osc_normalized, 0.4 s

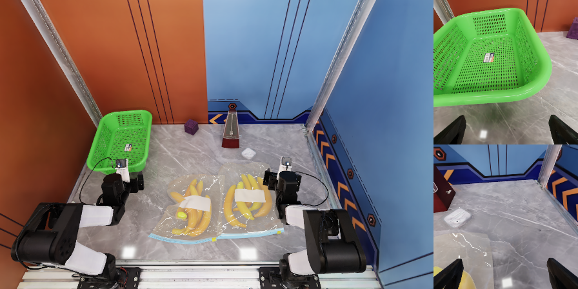R 372 -329 102, 90 -17 -40, -18 -98 3, 93. L 377 314 90, 91 12 -39, 8 -99 -10, 93. Camera -132 -63 880, 65 0 -76, 0 -100 0

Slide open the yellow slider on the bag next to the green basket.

[-0.005, 0.134, 0.276, 0.066, 0.253, 0.167, 0.32, -0.287, -0.071, 0.309, -0.054, 0.216, -0.040, 0.20]
